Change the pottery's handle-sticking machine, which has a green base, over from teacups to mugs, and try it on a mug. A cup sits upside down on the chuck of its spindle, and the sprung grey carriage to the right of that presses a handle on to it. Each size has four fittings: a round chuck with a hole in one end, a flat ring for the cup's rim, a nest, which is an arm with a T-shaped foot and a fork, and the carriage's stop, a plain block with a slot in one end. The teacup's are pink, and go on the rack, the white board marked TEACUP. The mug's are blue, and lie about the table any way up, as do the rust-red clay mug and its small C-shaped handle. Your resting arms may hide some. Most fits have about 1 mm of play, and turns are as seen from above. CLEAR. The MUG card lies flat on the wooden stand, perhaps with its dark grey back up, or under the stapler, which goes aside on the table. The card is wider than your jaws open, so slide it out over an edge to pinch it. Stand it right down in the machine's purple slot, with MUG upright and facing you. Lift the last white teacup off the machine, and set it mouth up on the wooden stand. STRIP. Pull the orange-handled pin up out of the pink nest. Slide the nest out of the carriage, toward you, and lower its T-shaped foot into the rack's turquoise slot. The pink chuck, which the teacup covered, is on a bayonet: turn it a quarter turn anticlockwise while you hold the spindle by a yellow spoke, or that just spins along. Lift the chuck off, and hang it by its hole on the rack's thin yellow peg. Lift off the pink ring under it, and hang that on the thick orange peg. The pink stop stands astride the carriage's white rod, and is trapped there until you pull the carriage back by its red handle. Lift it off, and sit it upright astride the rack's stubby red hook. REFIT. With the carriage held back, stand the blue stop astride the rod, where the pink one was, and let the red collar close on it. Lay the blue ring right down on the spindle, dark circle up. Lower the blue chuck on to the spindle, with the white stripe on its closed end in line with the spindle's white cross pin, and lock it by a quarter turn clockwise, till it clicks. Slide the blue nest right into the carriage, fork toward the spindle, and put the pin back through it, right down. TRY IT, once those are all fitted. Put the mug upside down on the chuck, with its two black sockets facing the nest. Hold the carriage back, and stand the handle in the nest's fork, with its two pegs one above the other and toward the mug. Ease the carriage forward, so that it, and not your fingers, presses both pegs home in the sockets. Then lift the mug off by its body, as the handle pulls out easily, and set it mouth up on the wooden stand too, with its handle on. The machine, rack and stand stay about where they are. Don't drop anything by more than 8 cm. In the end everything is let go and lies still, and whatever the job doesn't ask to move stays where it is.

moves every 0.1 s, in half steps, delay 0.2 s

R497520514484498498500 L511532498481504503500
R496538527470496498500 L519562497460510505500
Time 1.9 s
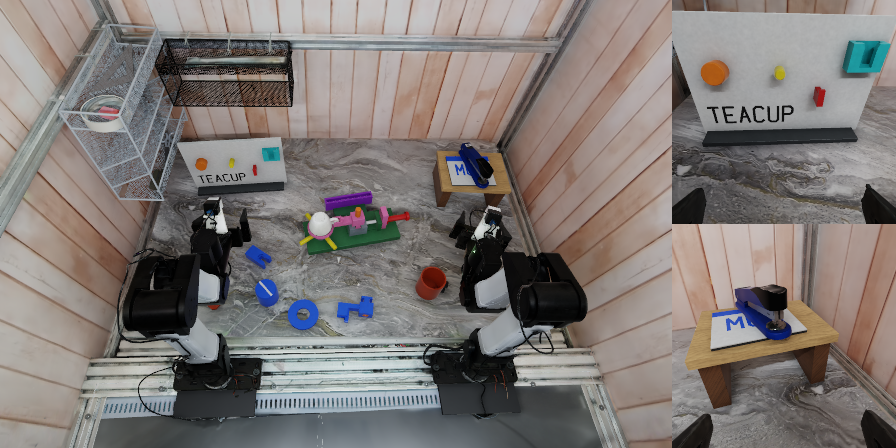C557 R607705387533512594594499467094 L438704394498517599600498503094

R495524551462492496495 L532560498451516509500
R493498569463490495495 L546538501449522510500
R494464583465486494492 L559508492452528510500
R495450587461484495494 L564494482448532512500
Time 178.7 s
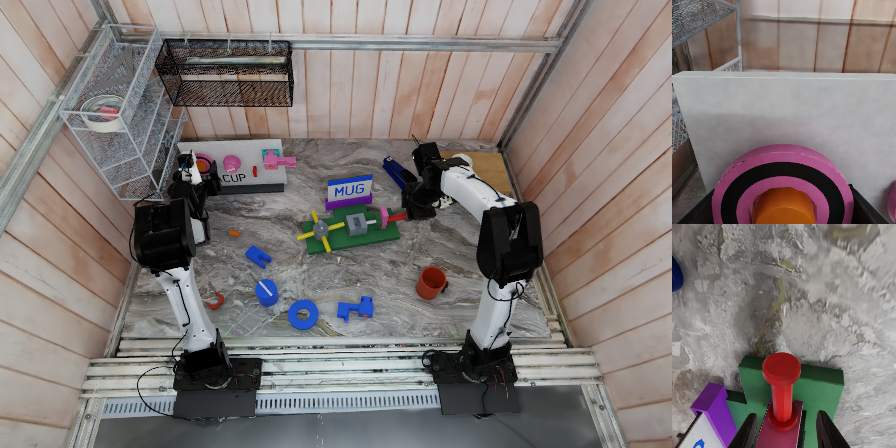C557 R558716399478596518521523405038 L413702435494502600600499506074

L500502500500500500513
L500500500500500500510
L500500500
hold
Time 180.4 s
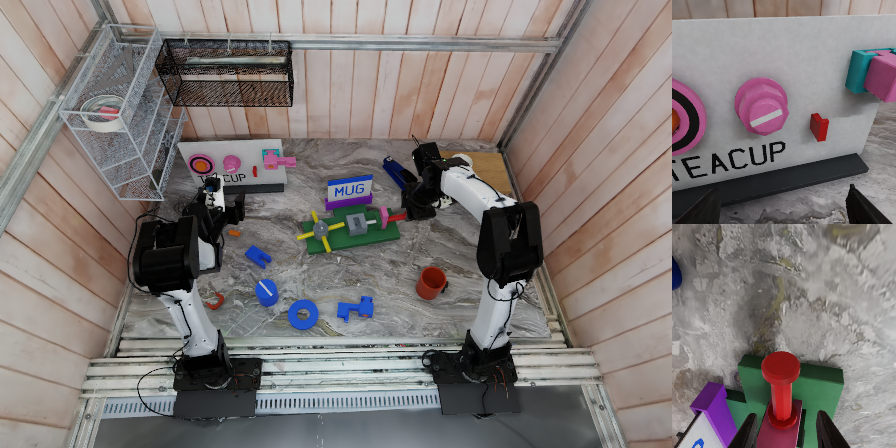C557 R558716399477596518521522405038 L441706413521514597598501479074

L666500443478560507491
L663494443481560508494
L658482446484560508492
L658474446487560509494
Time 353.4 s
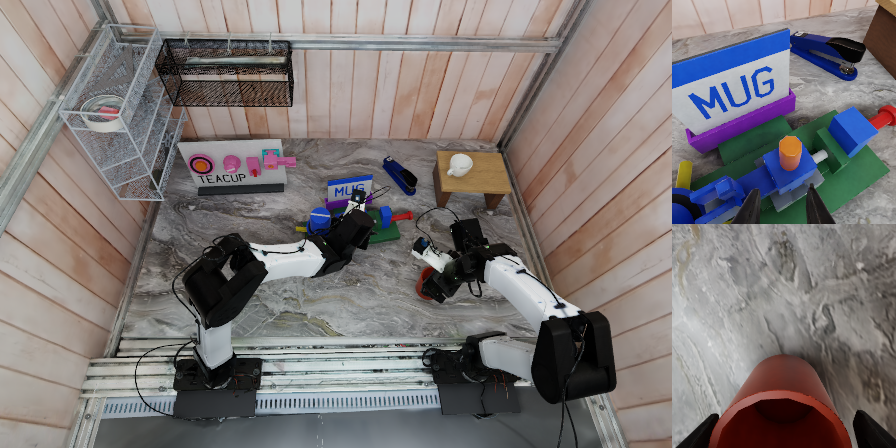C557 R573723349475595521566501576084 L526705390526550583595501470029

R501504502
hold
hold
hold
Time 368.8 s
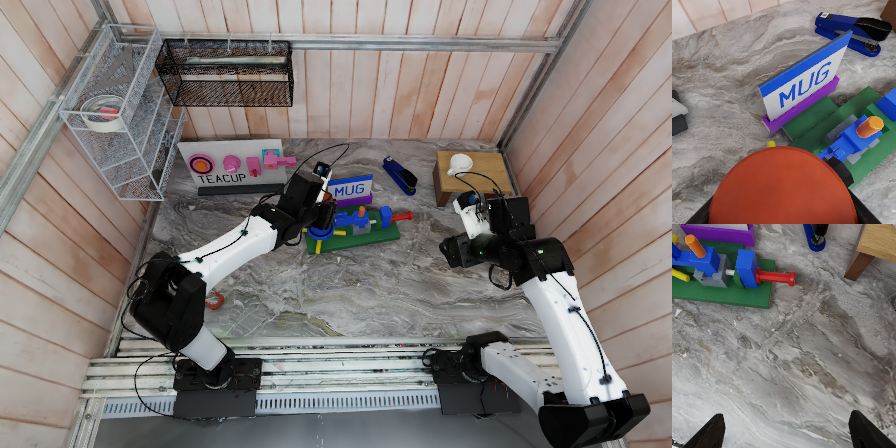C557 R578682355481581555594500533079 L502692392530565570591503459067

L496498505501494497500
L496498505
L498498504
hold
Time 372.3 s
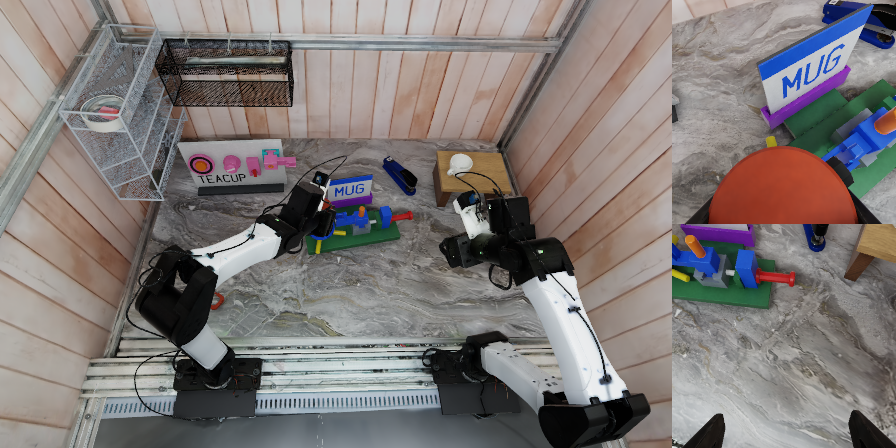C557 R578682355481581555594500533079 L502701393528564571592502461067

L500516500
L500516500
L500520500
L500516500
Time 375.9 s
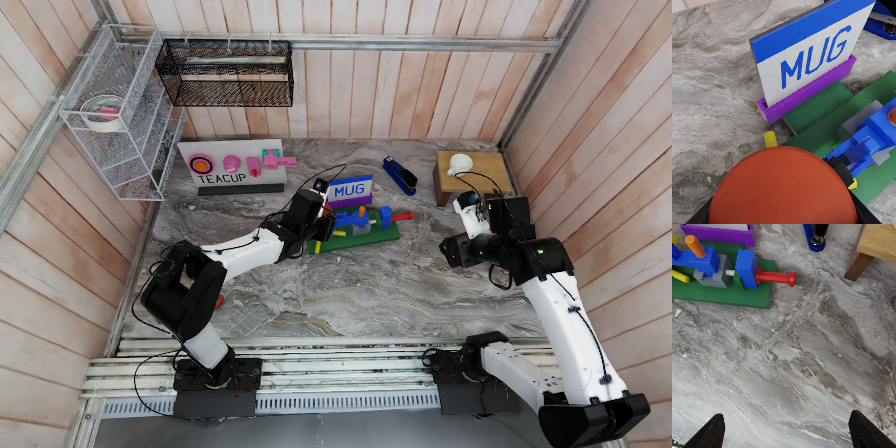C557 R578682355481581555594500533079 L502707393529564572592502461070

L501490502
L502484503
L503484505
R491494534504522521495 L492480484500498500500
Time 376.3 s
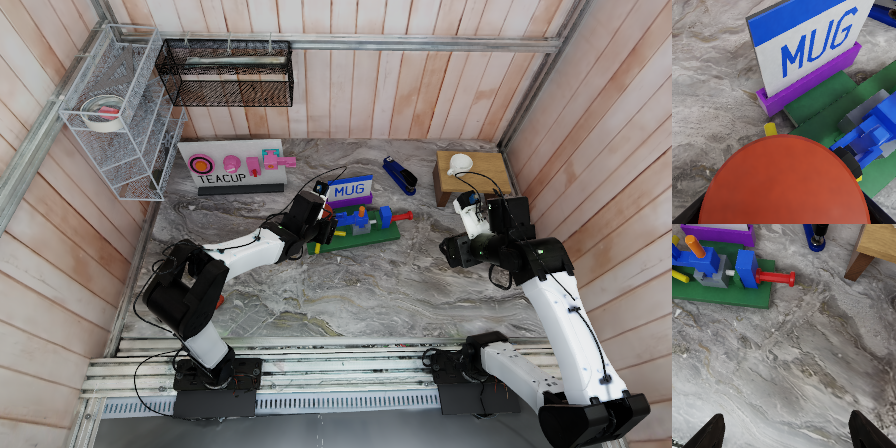C557 R578682355481581555594500533079 L502710392528566570592503461080

R483488569509544542495 L479476464495496503500
R473502601503564563490 L469458442495496503500
R465518618498572573490 L462446427495496503500
R458540626490578583490 L459444419494496502500
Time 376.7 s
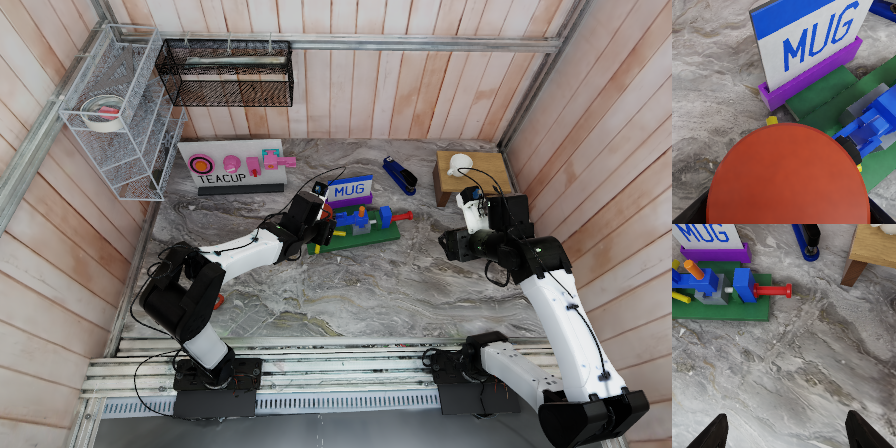C557 R577681360480578559597508522073 L500708390527567569592503461080

R455548628489580589490 L458450418490494499500
R454550619489582593490 L443466442480482499495
R450550617491582595490 L428482463473472499495
R449562601488580594490 L402506483463458498490
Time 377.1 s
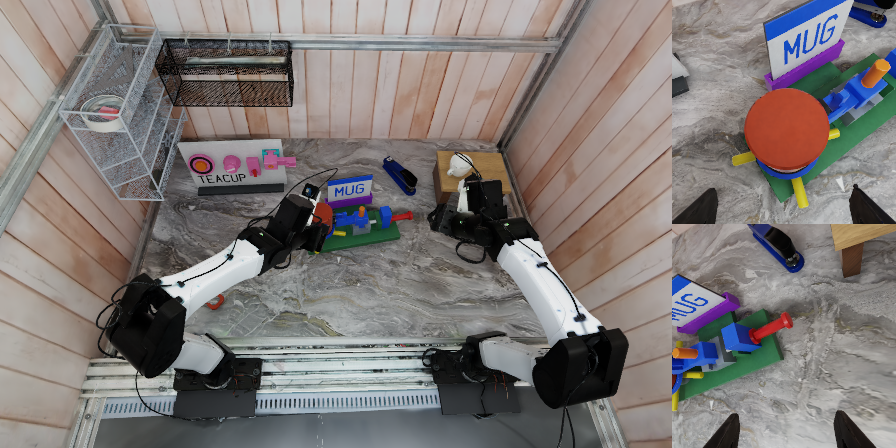C557 R572693380477576560586544476056 L495696378528568568593500462078

R450570591486576591490 L383516493460446493490
R457576569483568580490 L373536481456440488490
R461576554482560571493 L371550468453436488490
R468564535485544553500 L378562449451434484490
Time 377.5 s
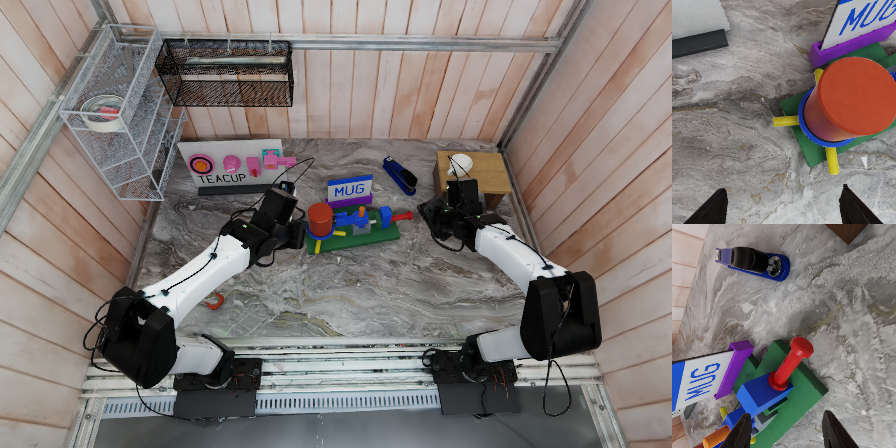C557 R567706391473574562553565445044 L480699378514578561598496483066

R473552520488532539500 L381572435449432484490
R479526512495518525500 L388582413446430483490
R483510507498510516500 L394586400445426481490
R486502504501504509500 L404582386445424481490
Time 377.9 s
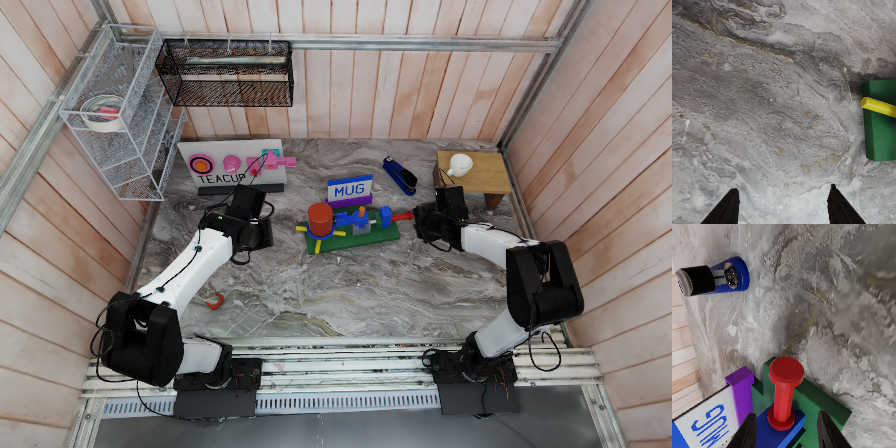C557 R564719396470573562520568429039 L455709373499591542596490525050

R488502500 L411574379444422480490
R489506498 L429560381449426481490
R489508495 L444548386452430481490
R491510494 L465534406461446485490
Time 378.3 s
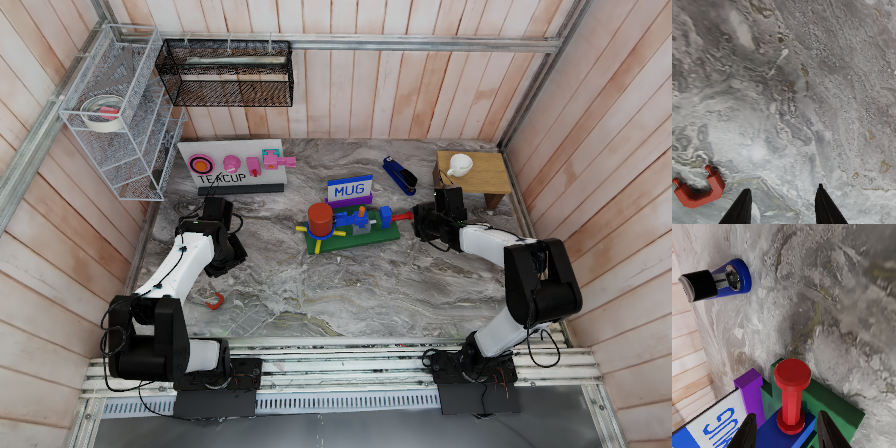C557 R563718397469571563516569430039 L439720360495598520580492559037

R495510496 L477524424470456486491
R498506497 L492514448480474492495
L502510463484486494500
L506506472488492496500
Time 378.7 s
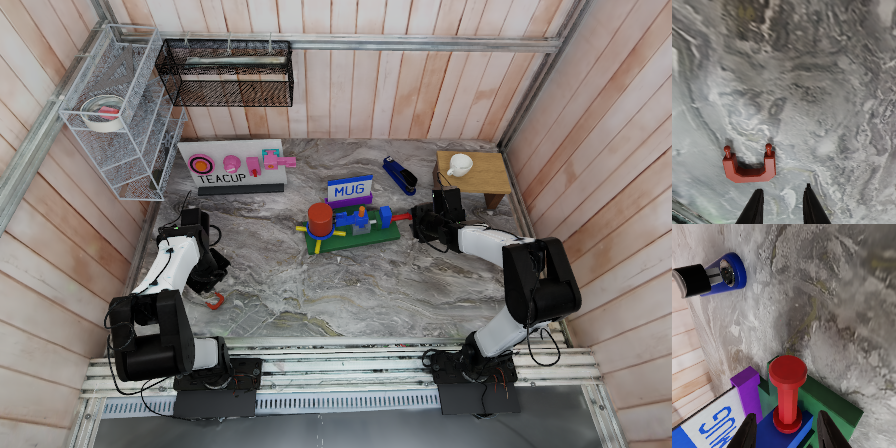C557 R562719397468571563516569429039 L431724349498600505561498580024

L505504475488494496500
L505504475489496498500
L506504477489496498500
L504504481491496497500
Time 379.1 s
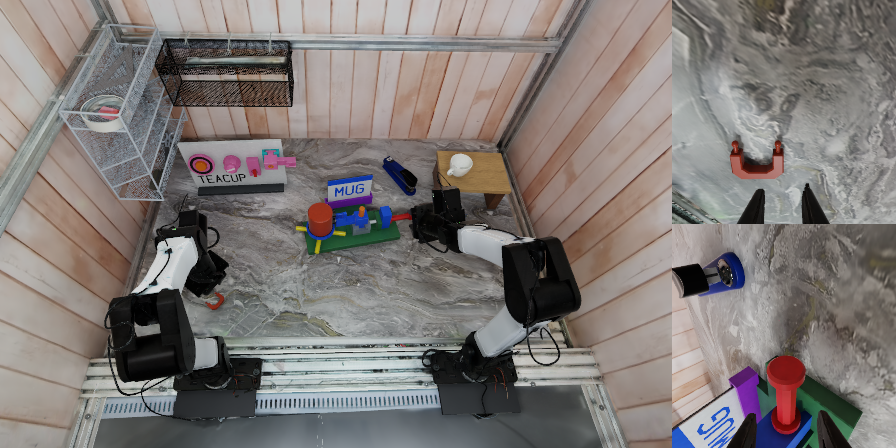C557 R562719397468572562516569429039 L430725348499600503558499582023

L503504486493498497500
L502502492
L499502496
hold
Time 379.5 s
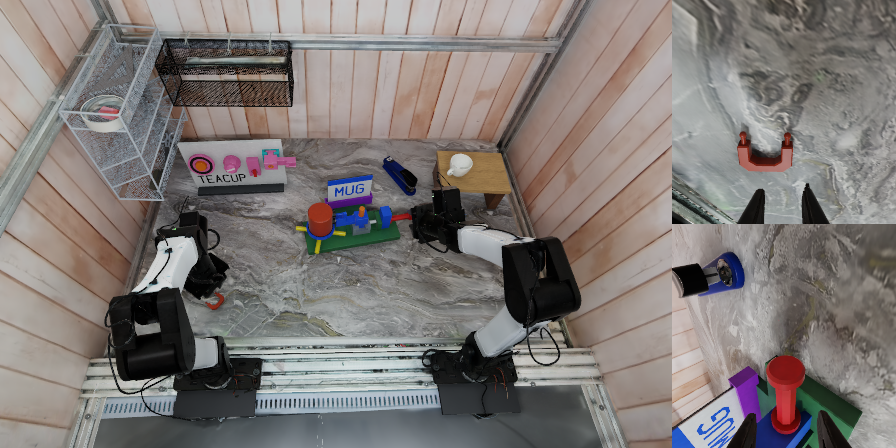C557 R562719397468572562516569429039 L431725345500600499557501582023

hold
hold
hold
R491510508499500503500 L502516506501504502500
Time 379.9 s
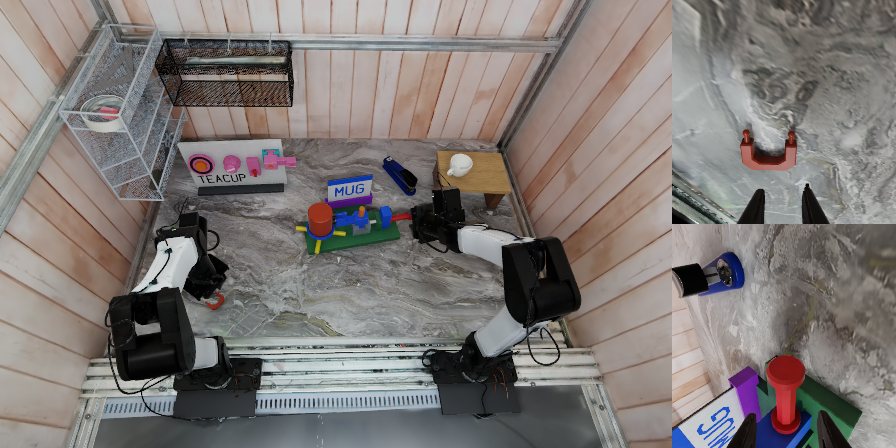C557 R562719397468572562516569429039 L431726345500600498556502583023

R484518515 L501528509
R482520517 L500530512
R484520520 L498526516506504501500
R489510527 L498522518508504502500
R491504530 L499522517506504501500
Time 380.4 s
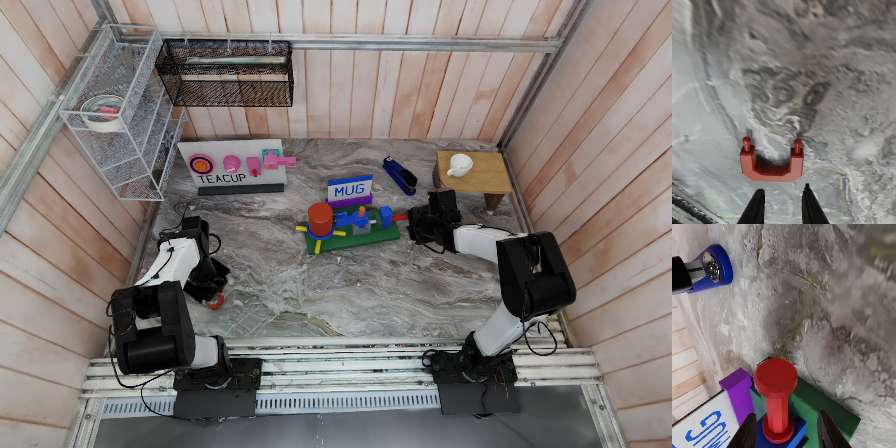C557 R560723397467573561516567428039 L431730344501600495556503583023

R492502532505500504500 L498520516506504501500
R490496533507500503500 L498518516506504501500
R491498530 L500516514506504501500
R493500529 L500516514506504501500
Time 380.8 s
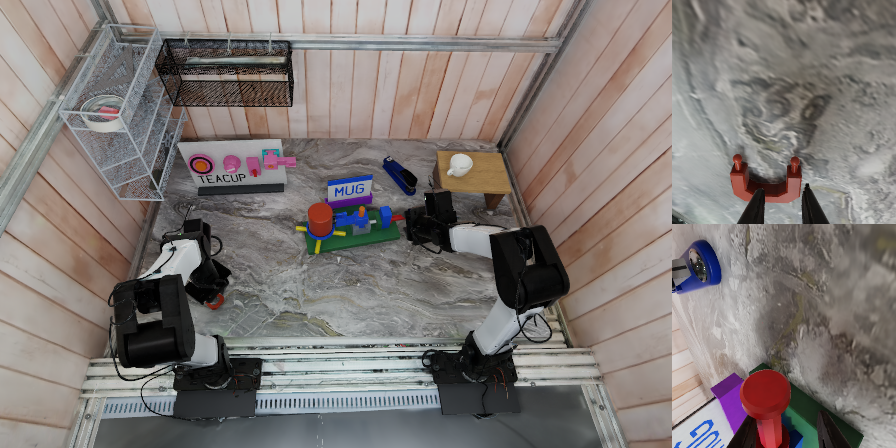C557 R559726399467572560516567428039 L431733344501600496556503583023

R492498527 L500514512506504501500
R492494524 L500510512506504501500
R494490520 L500504512506504501500
R496488519 L500502512506504501500
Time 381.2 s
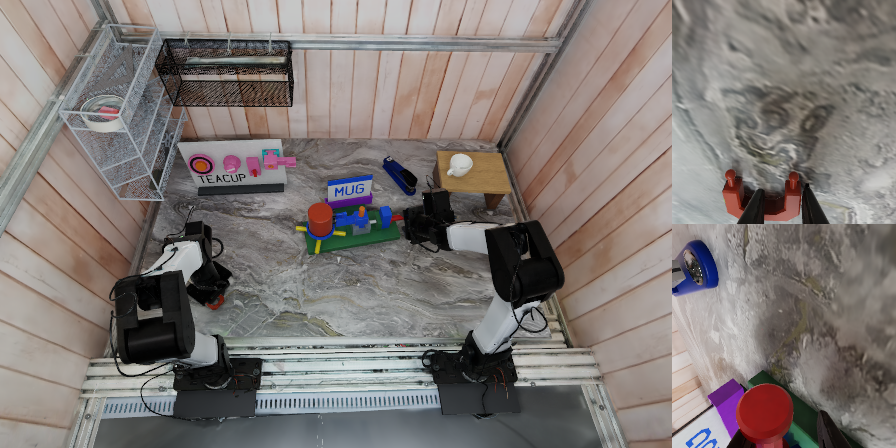C557 R558727400467572560516567428039 L431736345501600496556503583023

R498488518 L499500510
R497490514 L500500507
R500498507 L500500507
L500500507
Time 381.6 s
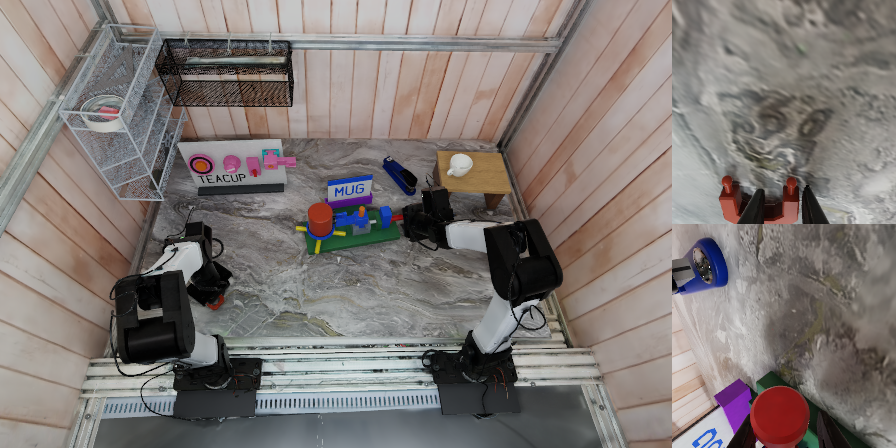C557 R557726402466571562516569429039 L431736345500600497556502583023

L501500504
L501498504
hold
hold
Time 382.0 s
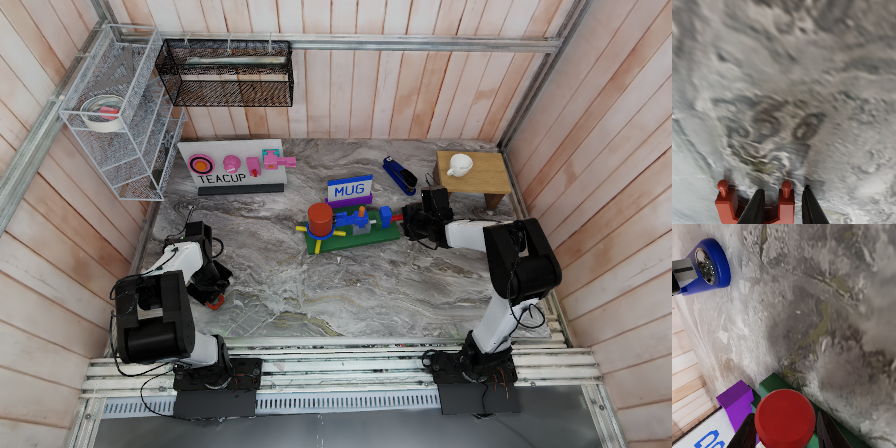C557 R557726403466571562516569429039 L431736346500600498557501582023

hold
hold
R500498500500502500461 L500498500500500500478
R500498500500502500461 L500498500500500500478
R500498500500500500483 L500498500500500500492
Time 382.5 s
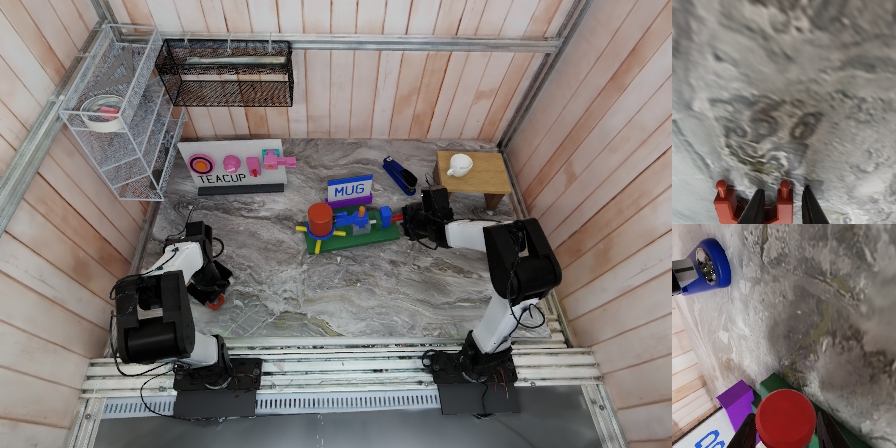C557 R557726403466571562515569429017 L431736346500600499558501582010

R501496497500502500485 L500500500500500500493
R501496497500502500485 L500500500500500500493
R501496497500502500485 L500500500500500500493
R501496497
R501496497
R501498497
R501496497
R501496497
R501498497
R501498497
R501498497
R501498497
R501498497
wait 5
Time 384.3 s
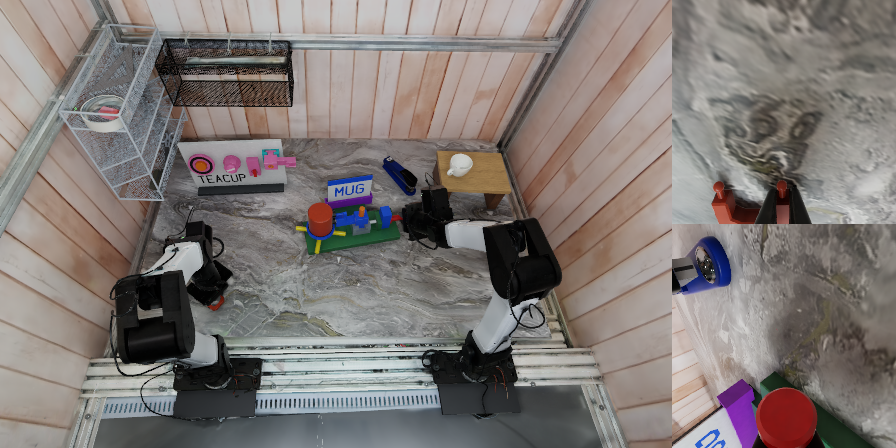C557 R557726403466571562515569429016 L431736346500600499558501581008

hold
hold
R509498499498498501490 L502478484493500500493
R519498500498496501490 L504458469484500498493
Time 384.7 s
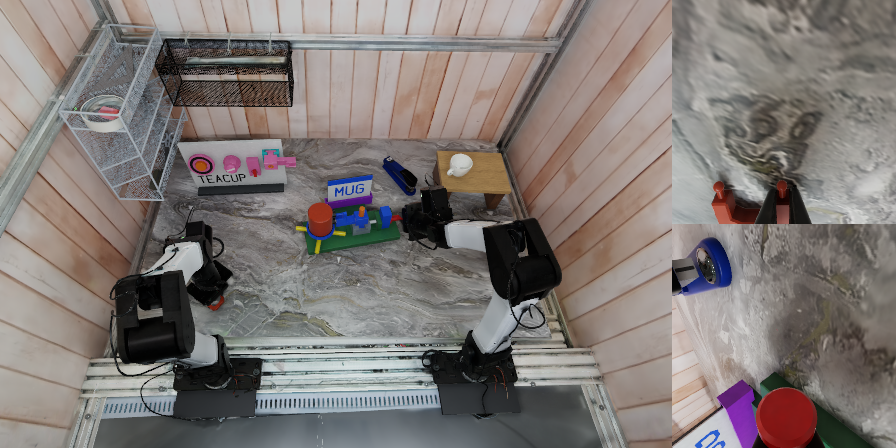C557 R557726403467571562515569429016 L431736346500600499558501581008

R527500501 L501432483491498501493
R533498502498494501490 L494416502501498504493
R542498506 L484416534513496513493
R549500506 L475424557522494519493
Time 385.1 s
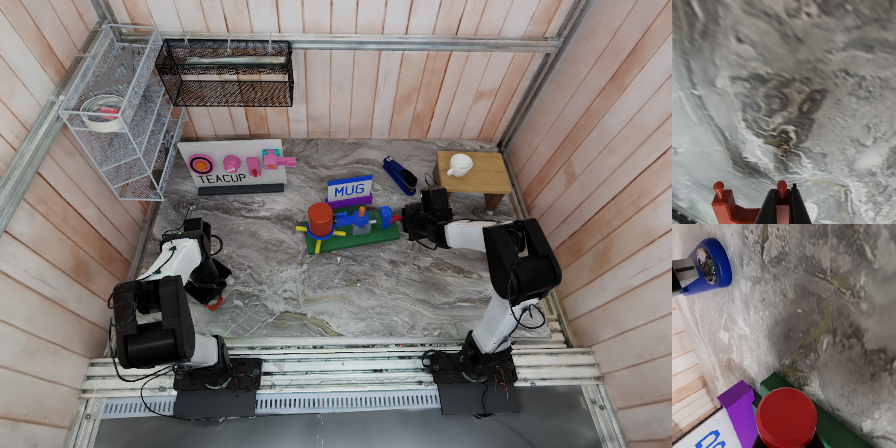C557 R557726403467571562515569429016 L431730345501600496558503581008

R552500506 L477440589531494530493
R555500507 L481452613540494536493
R558500508 L497450641551494538493
R560500508 L505446664560492537493
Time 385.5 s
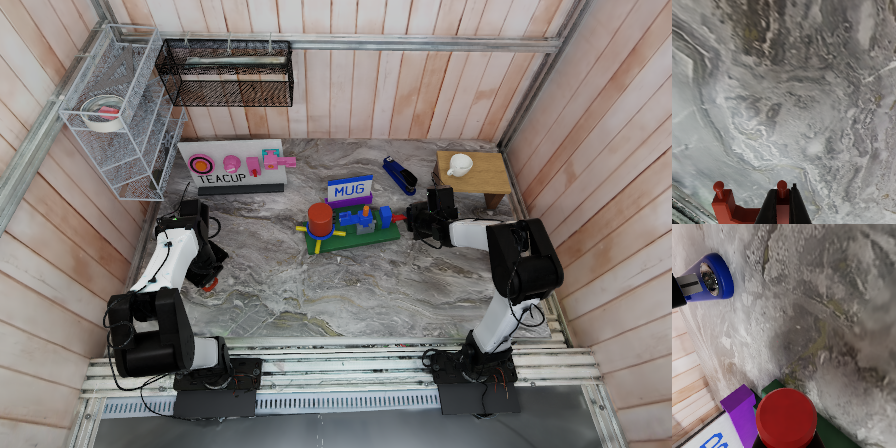C557 R561726403465571562515569429016 L430718356491599510560498580008

R563498511 L523434674570488533493
R570498516499502496490 L534424676576484529493
R569498514501502494490 L551412668583482520493
R568498515502504492490 L561404661585480513493
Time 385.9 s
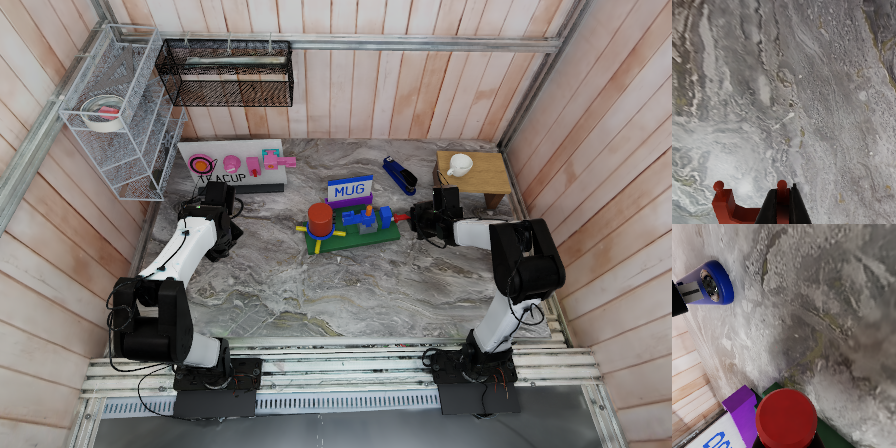C557 R562726403461570560515569429016 L436711378476590535564487575008

R568498515501506490490 L576396649589478504493
R569498517501506490490 L587390639590478496493
R569500517502508489490 L599384622591476486493
R569498517502508489490 L606378607594474479493
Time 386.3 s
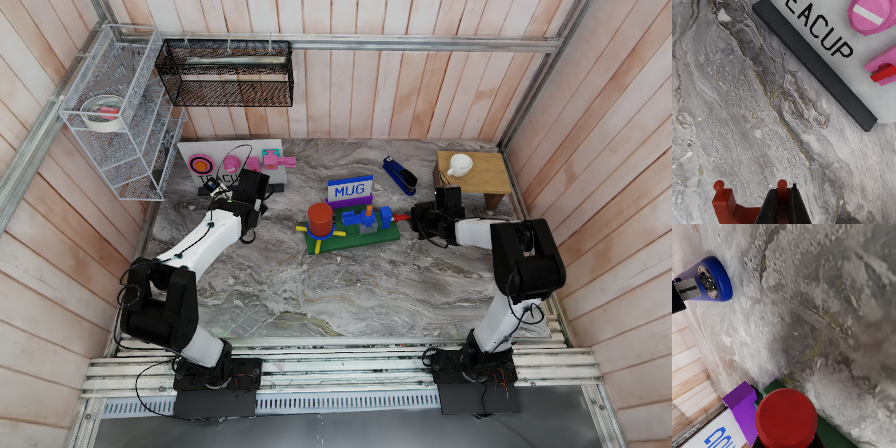C557 R562726403460570560514569429016 L448702395472574560565468569008

R569498517502508489490 L617376586595474466493
R569498517502508489490 L623376570597474458493
R569498517501508487490 L627380544595472445493
R569498517501508487490 L630382522596472435493
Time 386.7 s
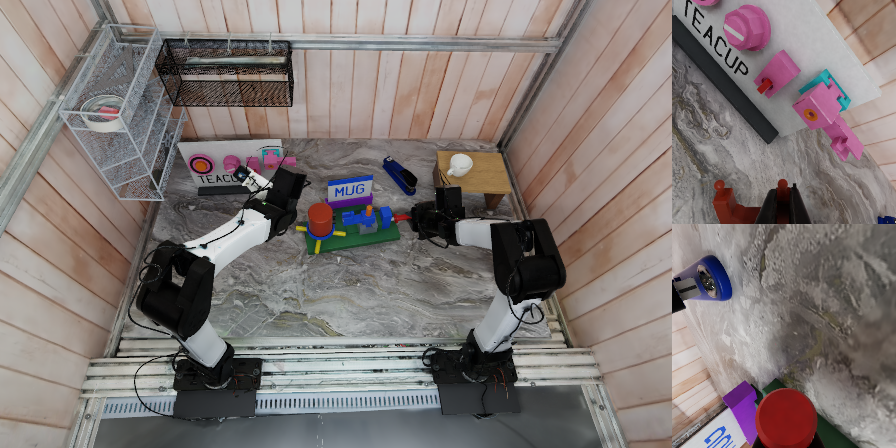C557 R562726403459569559514569429016 L469689408474549583559441554008

R569498517501508487490 L630400491590474422493
R569500517501508487490 L628420469586478412493
R569500517501508487490 L613464447571484415493
R569498517501508487490 L599502435558488421493
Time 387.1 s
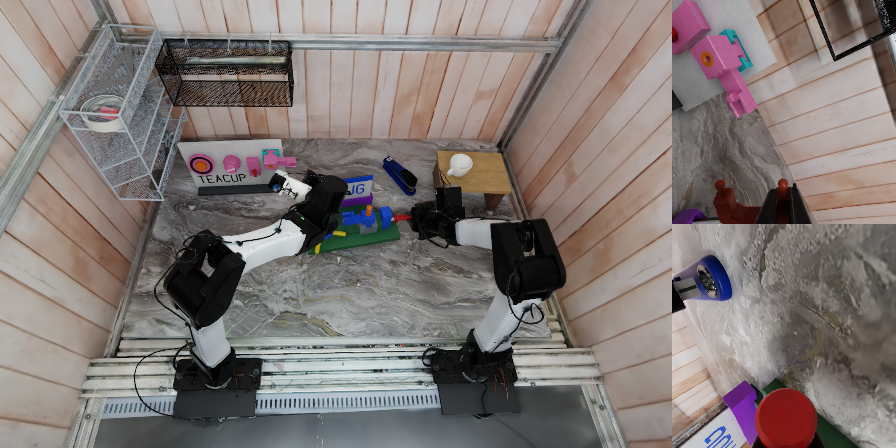C557 R562726403459569559514569429016 L496678407479517596535410524008

R570498519501508487490 L562538438539490439493
R569498517501508487490 L533562448525492455493
R569498517501508487490 L503560472516492470493
R569498517501508487490 L489554491511492481493
